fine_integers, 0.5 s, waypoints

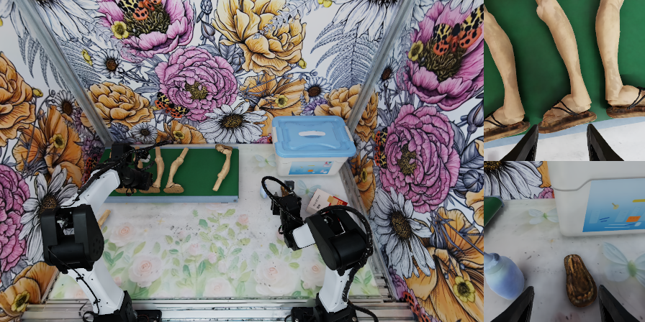R 425 -226 60, 93 -5 -37, -6 -100 -1, 63. L 460 330 114, 47 -6 -88, -19 -98 -4, 49. Camera -104 -49 901, 65 -1 -76, -1 -100 0
42518,-22560,5982,25765,-856,17569,6332,45991,33006,11448,30210,-3100,7667,4913

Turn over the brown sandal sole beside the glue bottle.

42441,-24201,6278,25523,-1973,16671,6430,33904,42549,11016,30530,-4434,8419,4886
